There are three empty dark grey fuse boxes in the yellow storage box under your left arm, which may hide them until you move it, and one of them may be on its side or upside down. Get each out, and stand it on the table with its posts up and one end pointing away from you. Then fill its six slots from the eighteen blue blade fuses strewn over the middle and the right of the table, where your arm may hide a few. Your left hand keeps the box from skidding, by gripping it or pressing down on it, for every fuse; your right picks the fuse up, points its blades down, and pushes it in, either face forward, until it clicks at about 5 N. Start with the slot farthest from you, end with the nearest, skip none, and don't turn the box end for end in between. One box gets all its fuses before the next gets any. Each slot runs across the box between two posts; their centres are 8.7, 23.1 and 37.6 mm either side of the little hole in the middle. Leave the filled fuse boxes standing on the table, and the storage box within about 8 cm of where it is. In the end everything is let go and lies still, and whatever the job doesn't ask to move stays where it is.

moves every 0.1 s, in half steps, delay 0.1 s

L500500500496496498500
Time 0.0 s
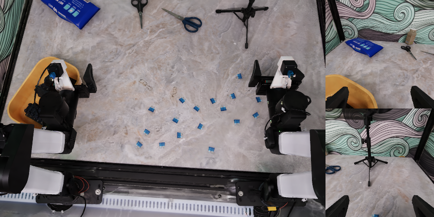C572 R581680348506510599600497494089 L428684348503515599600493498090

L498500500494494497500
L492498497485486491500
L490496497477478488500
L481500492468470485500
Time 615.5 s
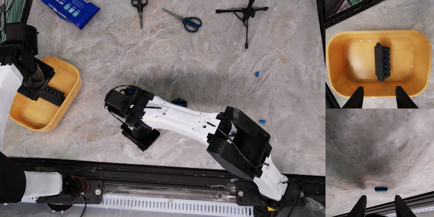C572 R478707290485596478577497436039 L405678329470594516546500589046

R498514498
R498512500
R498510500
R498506500
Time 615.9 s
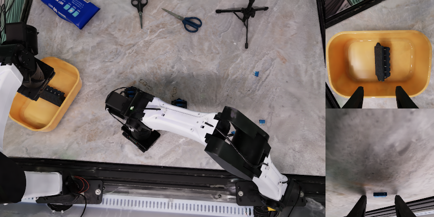C572 R478709290485596478577497436039 L405678329470594516546500589046

hold
hold
hold
hold
R500502500500500500471
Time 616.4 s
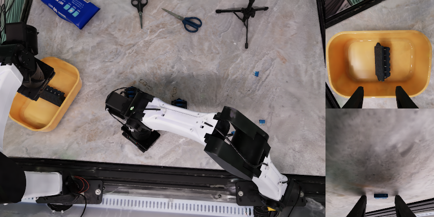C572 R478710290485596478577497436039 L405678329470594516546500589046

R500500500500500500471
R500500500500500500484
R500500500500500500493
R500500500500500500493
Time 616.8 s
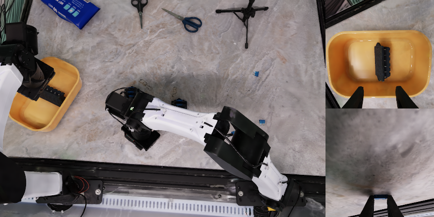C572 R478710290485596478577497436017 L405678329470594516546500589046

R500500500500500500494
R500494500
R500488500
R500470500
R500454500
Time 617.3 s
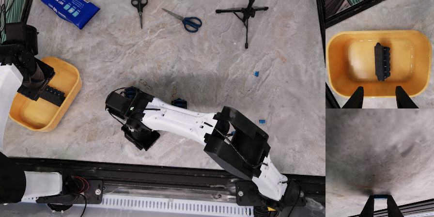C572 R478710290485596478577497436017 L405678329470594516546500589046

R498434500
R496420502
R506414501
R516412502
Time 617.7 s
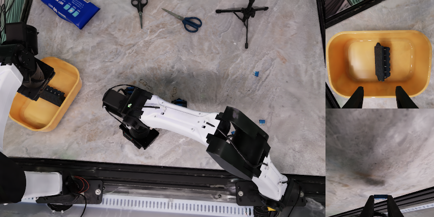C572 R477705290486596477577496436017 L405678329470594516546500589046

R545418510
R568422519503498506490
R566434522503496506490
R579450526502492504504
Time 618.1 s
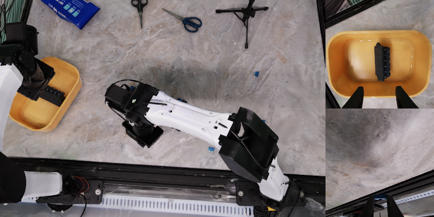C572 R483697291487596477576495436017 L405678329470594516546500589046

R581464526502486504500
R593472523502480504500
R568468519505484506490
R564466520507480507490
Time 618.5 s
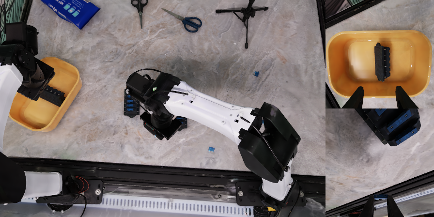C572 R496696295489596476578493437017 L405678329470594516546500589046

R568470521507478507504
R587474524505476506500
R568472521505482506500
R570472521507480505490
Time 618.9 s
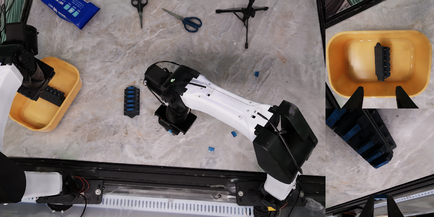C572 R506695298489596475582494443017 L405678329470594516546500589046

R574476521507478505490
R589478521506476503504
R572476521506482503500
R572478521506480503500
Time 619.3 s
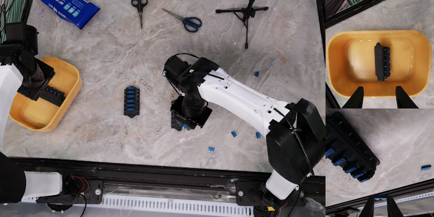C572 R517695302490596474585495448017 L405678329470594516546500589046

R576480521506476503490
R589482521506476503490
R574480519506480501504
R574480517506478501500
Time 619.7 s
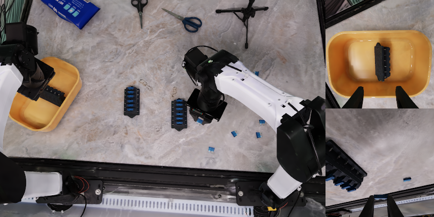C572 R528695306490596474588496453017 L405678329470594516546500589046

R576482517506476501500
R590484519506476501490
R574482515506480501490
R574484515506478501504
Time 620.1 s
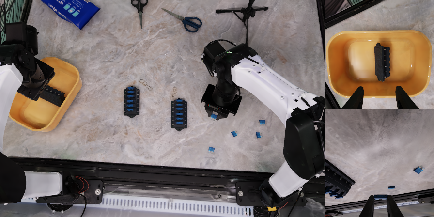C572 R539696310491596474591497458017 L405678329470594516546500589046

R576486515506476501500
R588488517506474501500
R574486513506480501490
R574488513506476499490
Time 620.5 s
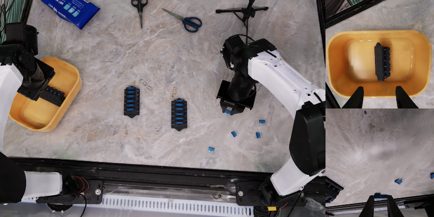C572 R550697313492596475593498464017 L405678329470594516546500589046

R576490513504472500504
R586494518504470500500
R572494513502476500500
R570502513502472500490
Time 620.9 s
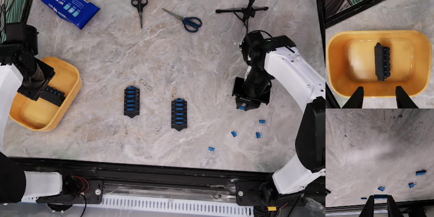C572 R561697316494597476596499472017 L405678329470594516546500589046

R572510515502468500490
R576514521502466500504
R562508518504474500500
R548512519504472500500
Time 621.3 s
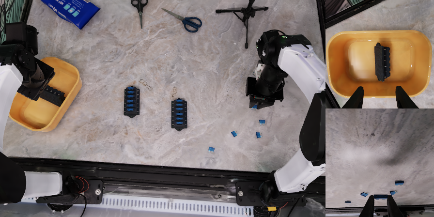C572 R571700318496597475598499482017 L405678329470594516546500589046

R538514520506470499490
R536518519506472499490
R530518515504478500504
R523518510502484500500
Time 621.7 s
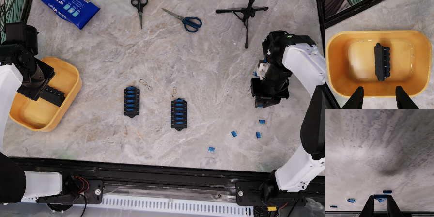C572 R576703320499597475600499493017 L405678329470594516546500589046

R515514505500490500500
R510512501498494500490
R510512501496496500490
R510508499498496500504
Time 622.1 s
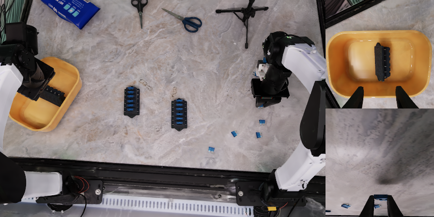C572 R577706321500597475600499497017 L405678329470594516546500589046

R510506501
R510504501500496500490
R510506501498498500490
R510508499496498500504
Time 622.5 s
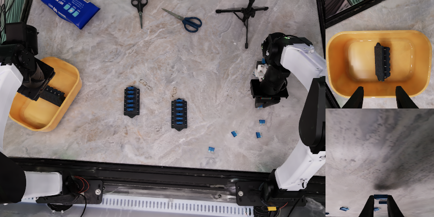C572 R577708321500597474600499498017 L405678329470594516546500589046

R508506499
R508502501498498500490
R508496501
R508496501500498500504
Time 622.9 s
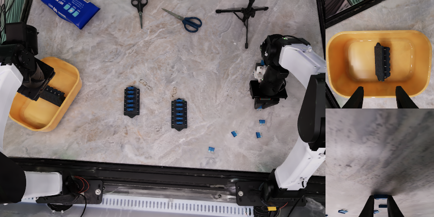C572 R577710321500596472600499498017 L405678329470594516546500589046

R508494503
R508494503502498500490
R508494501
R506494501502498500504
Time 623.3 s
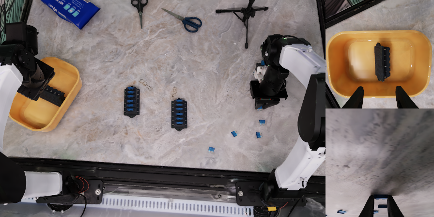C572 R578710321500596472600499498017 L405678329470594516546500589046

R502494502
R500494502502498500490
R500494502
R500494502502500500504
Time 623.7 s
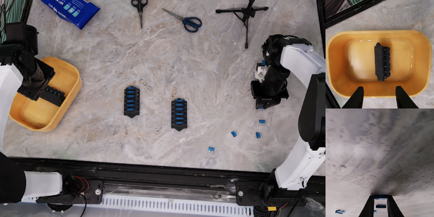C572 R579710321501596472600499499017 L405678329470594516546500589046

R500494502
R498494502502500500490
R498496502
R498496502500500500504
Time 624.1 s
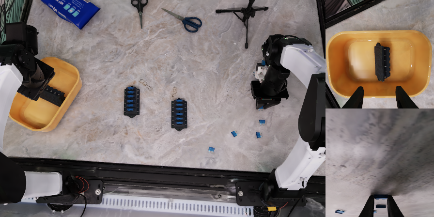C572 R579710321501596472600499499017 L405678329470594516546500589046

R500496502
R500496502500500500490
hold
R500498496500500500504
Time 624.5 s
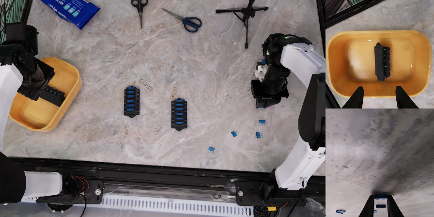C572 R579709321501596472600499499017 L405678329470594516546500589046

hold
R500500498500500500490
hold
R500502496498500500504
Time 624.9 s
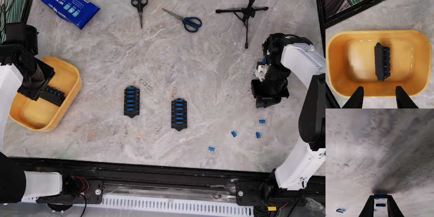C572 R579709321501596473600499499017 L405678329470594516546500589046

R500502496
R500502496498500500523 L502502502496500504500
R500502498498500500523 L505506506493500507500
R500498498498500500515 L510518521481500514506
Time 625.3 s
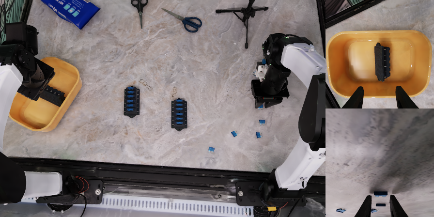C572 R579709321501596472600499499032 L405679329470594516547500588046

R500494498 L517532534472500521506
R500482500 L520542542467498527506
R498470502 L517546534465498530500
R499452506510500501500 L503542514473496527500
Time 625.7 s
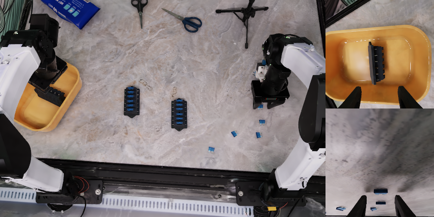C572 R579708320501596471600499499039 L409685336463593505549515586053

R497438506518500500500 L490538497480494522500
R491426507530500501500 L482538484488494517500
R484424506538498500500 L482542480491496513500
R476434504542498500500 L486542481493496509500
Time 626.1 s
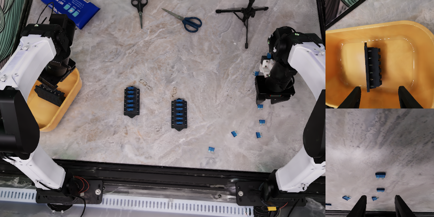C572 R579698321501598482600499499039 L410691337456590497546525585054

R471448507544498502500 L489534489495498507500
R473470515534500501500 L490522497497498506500
R476480520534502503500 L492516497496498504500
R476484526534504503500 L493514495494498505500
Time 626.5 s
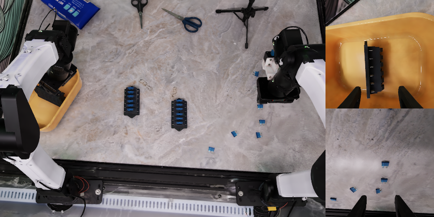C572 R575688319501600501600499502039 L409694336455589497546526585054

R476484524534504503500 L493512493494498505500
R481484528530504501500 L493512493492498505500
R483486530528504501500 L493512493492498505500
R485490528526504501500 L495510492494498505500
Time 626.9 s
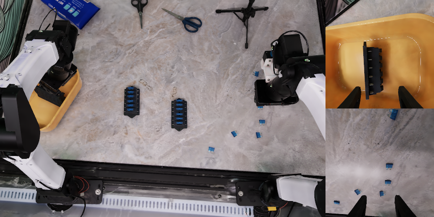C572 R572686319501599513600499502039 L409695336454589496546527585054

R484488526528504501500 L497504494
R483484528530504501500 L497500494
R487486527526504501500 L497500494
R489488529524504502500 L499500494
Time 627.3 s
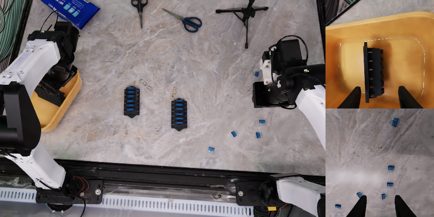C572 R571684319501598522600499502039 L409696336453588495544529585054

R491490529522504502500
R491492527520504502500
R491492527516502502500
R492494525514504501500
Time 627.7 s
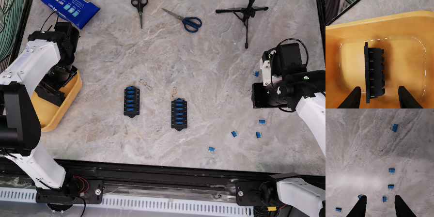C572 R570683320501596528600499502039 L408696336453588494544529585054

R494496525512504501500
R494496525510504501500
R494496523510502503500
R496496520508502503500
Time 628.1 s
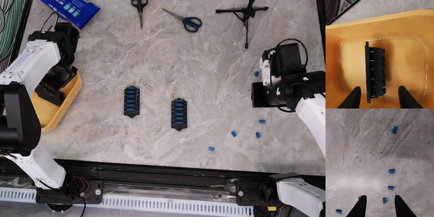C572 R570683321501595530600498501039 L408696335453588494544530585054

R495498515506502501500
R497500508
R498502504
hold
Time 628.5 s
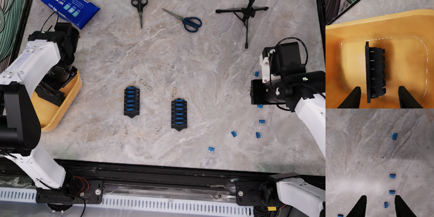C572 R569682323501594533600499500039 L408696335453588494544530585054

R502504498
R502504498
R502504498
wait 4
L498500500
L498502500498500500500
L496508498494500501500
L496512496492498501500
L493520495488498501500
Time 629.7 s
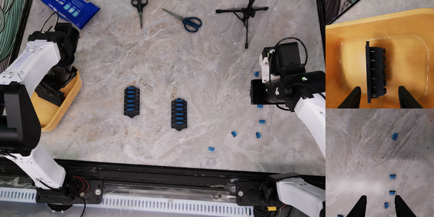C572 R569683323501594533600499500039 L408696335453588493544530584054

L491526495486498501500
L489530495486496501500
L489528495488496501500
L490526497490496501500
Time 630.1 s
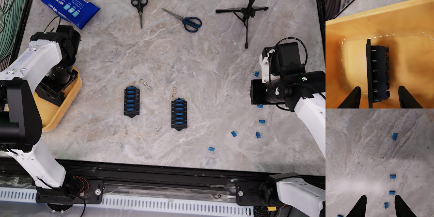C572 R569683323501594533600499500039 L408699333452587488543535583054

L490524497490496501500
L492524499492496501500
L492524497492496501500
L492526497490498501500
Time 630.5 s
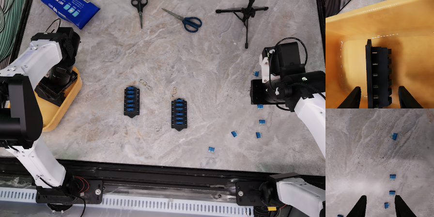C572 R569683323501594533600499500039 L407701333453587485542538582054

L494524497492498501500
L494520499492498501500
L494518499494498501500
L494518499494498501500
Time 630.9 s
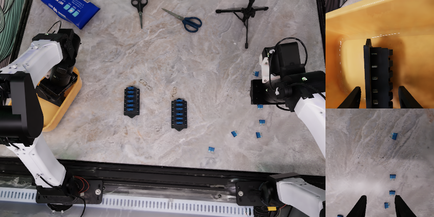C572 R569683323501594533600499500039 L406703332453586482542540582054

L496516500
L496514500
L496514500
L496512500
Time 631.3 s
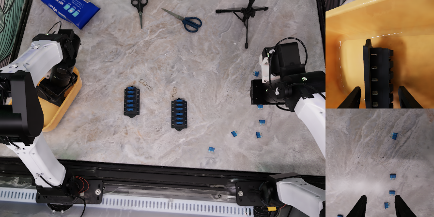C572 R569683323501594533600499500039 L406704332453586482542540581054

L496510502
L498504504
L498502504
L498504504
